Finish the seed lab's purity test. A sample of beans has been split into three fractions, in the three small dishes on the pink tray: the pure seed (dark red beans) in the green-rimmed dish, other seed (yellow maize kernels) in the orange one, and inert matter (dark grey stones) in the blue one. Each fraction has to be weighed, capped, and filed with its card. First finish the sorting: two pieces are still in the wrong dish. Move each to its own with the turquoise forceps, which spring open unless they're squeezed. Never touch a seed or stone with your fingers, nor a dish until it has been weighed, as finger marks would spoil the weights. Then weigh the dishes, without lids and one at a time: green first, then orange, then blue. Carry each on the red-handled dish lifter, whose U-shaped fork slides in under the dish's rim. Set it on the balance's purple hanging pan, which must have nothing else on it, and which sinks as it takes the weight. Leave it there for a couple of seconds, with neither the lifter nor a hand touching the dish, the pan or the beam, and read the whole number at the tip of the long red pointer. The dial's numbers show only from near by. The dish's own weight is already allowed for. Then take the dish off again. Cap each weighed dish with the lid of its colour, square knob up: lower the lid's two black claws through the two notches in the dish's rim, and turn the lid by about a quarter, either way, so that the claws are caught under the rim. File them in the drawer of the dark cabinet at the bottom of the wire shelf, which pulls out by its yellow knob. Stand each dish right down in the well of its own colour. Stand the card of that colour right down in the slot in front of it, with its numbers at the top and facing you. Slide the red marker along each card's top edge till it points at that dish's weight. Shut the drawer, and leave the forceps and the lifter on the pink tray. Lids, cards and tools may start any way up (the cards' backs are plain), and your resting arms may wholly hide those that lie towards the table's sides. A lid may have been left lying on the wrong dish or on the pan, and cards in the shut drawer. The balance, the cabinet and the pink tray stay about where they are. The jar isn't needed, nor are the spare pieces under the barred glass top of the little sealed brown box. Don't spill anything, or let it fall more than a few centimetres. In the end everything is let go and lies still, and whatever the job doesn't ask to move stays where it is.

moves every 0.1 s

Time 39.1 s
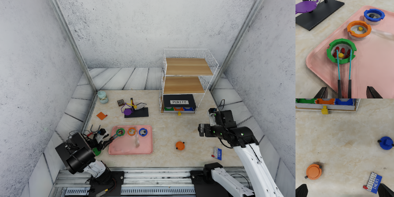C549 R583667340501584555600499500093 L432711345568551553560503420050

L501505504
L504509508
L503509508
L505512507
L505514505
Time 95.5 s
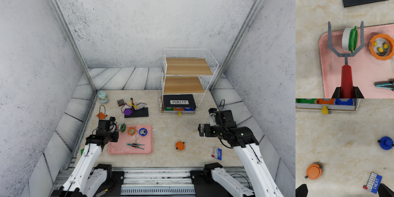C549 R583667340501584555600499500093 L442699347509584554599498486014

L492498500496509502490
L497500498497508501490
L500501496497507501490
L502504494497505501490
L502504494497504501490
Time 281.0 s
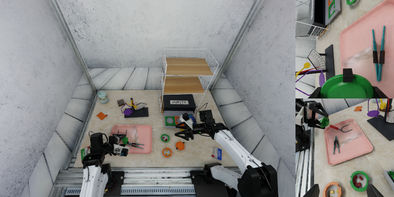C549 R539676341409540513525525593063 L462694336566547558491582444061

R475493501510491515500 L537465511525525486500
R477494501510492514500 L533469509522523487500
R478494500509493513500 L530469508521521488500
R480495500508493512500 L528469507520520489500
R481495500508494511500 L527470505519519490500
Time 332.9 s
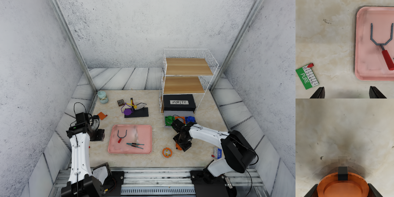C549 R554720334501600499557499418061 L421687337500594533600500500057

R500499500500500500495
R500499501500500500495
R499499500500500500505
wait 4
R500495501 L514484505503515496505
R500490500 L528468509506529493505
R494475502499494504500 L543465515513546489500
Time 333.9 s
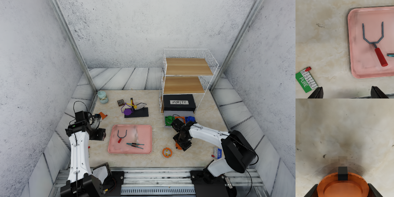C549 R554719335501600499557499418061 L424683339508593535599496486062

R488461504498489508500 L553471518520558487500
R470453509498472519500 L558485515527565486500
R456452511498459529500 L558488516533567485500
R448460509500447537500 L557489516542565485500
R445467507503441542500 L555487518549563484500
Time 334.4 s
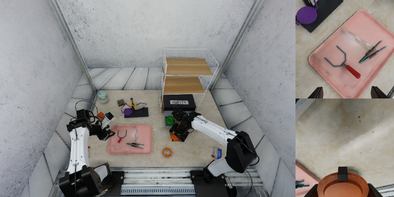C549 R541702343475597497580519444061 L443680345553576538562497421062

R443473506510439545500 L554485518556557484500
R441471508517439550500 L552482519561552483500
R438467512526442555500 L547481517558542484500
R437463516533446559500 L539480516554532485500
R440462517537454558500 L530480513545523487500
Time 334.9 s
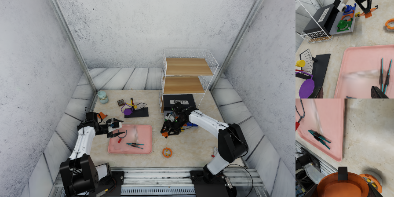C549 R523696347435574482574567507061 L460680350585541534515543411062

R443461517538460557500 L524481511538517488500
R450462516536469551500 L518482510530513490500
R457465513532475545500 L515485508525510491500
R465468510528481539500 L513486507521508492500
R470473506524484534500 L513488505517507492500
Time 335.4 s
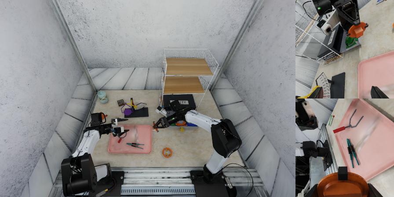C549 R509687354412543480528581551061 L467679354592523532509568427062

R474478502520487529500 L512487505516506493500
R476479502519488526500 L512485504515506493500
R479480501517490524500 L512485504515506493500
R480480501515491522500 L512486504515505494500
R482481500514492521500 L513487505515505494500
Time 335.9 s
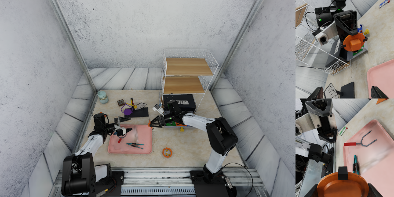C549 R501683357406526480506574568061 L472678355595512530510578438062

R483481500513492519500 L513488506515505494500
R484482500513492518500 L516488507514504495500
R484482499513493518500 L519486507514503495500
R484483498513493517500 L514485506511502497500
R484483497514494517500 L506488506508499498500
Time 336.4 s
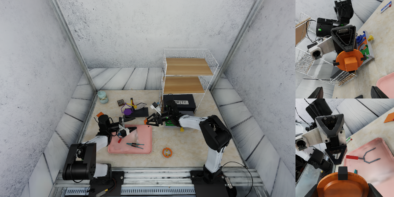C549 R494680360403513480493565576061 L479677356597504524510584447062

R482480499514494517500 L499490505505497499500
R481478500515494517500 L499494504503498499500
R486481498513495514500 L499497503
R492480496511496511500 L499498503
R498482495509496508500 L499500502
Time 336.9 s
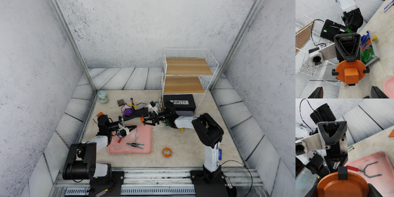C549 R489678361402504478484557581061 L479675357597502525511586451062

R499486495507497506500 L499501502
R499489495506497505500 L499502501
R500490494506497504500 L499502501
R500492495505497504500
R500494495504497503500
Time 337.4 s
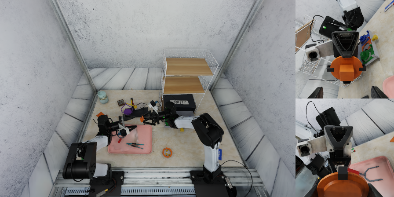C549 R489676361403501477481553583061 L478675357597502525512586450062

R500496497503498502500
hold
hold
hold
hold
L504500505502499500500
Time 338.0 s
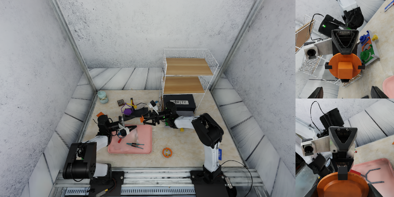C549 R489675360403500475479551583061 L478675357597502526512586450062

L507500510503498500500
L512499511503498500500
L515496510504499500500
L511493508504499500500
L510491509504499500500
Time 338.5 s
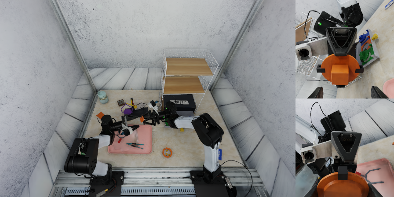C549 R489675360403500475479551584061 L483678359596502526511586450062

L510491509504499500500
L512491508504499500500
L508492507503499500500
L507492506503499499500
L508492505503499499500
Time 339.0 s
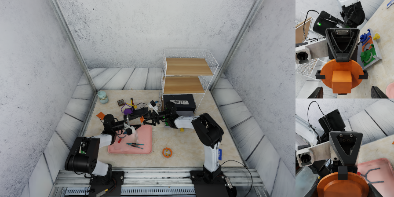C549 R489675360403500475479551583061 L486677360596503527512586450062

L510492503503500499500
L510491502503500500500
L507492503503499500500
L504492504503499500500
L502491504504499500500
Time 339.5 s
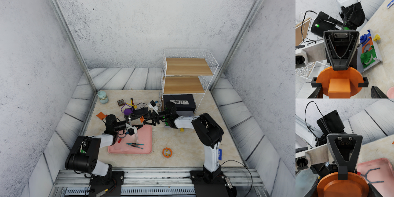C549 R489675360403500475479551583061 L488678360596503527512586450062

L501491503504500500500
L501491503504500500494
L502491502504500499494
L501492502503500500488
L501494501503501500488
